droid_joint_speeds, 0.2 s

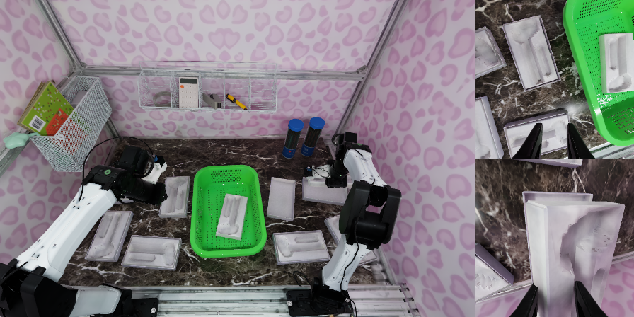R joints -19 108 88 -57 -1 -98, 387 -428 123, 21 -8 -98, 96 -16 22, 34. L joints -16 79 76 -63 7 -1, 295 195 212, 34 -22 -91, -31 -94 12, 26. Camera -109 -32 876, 64 -4 -77, -5 -100 1

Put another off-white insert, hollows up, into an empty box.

[-0.01, 0.01, 0.01, -0.02, -0.02, -0.01, 1.00, -0.03, 0.01, 0.03, -0.09, -0.19, 0.04, 0.71]
